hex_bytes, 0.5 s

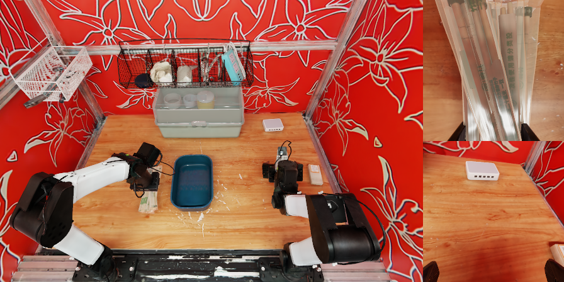R 272 719 481, 25 41 88, 96 -22 -18, 97. L -269 763 405, -4 98 20, 100 4 2, 48. Camera 805, -2 76 65, 100 2 0

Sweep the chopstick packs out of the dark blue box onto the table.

80080080080080080001E7D38128897FE7FF806F3D
